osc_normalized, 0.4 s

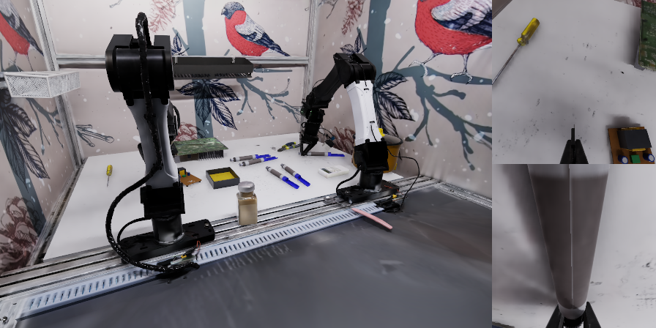R 390 -333 17, 10 23 -97, -88 47 1, 18. L 333 299 95, 75 17 -64, 30 -95 9, 3. Camera -511 336 390, 85 -37 -37, -40 -92 0

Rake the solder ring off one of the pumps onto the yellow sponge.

[-0.009, -0.010, -0.001, 0.007, -0.004, 0.002, 0.74, 0.000, 0.000, 0.000, 0.000, 0.000, 0.000, 1.00]
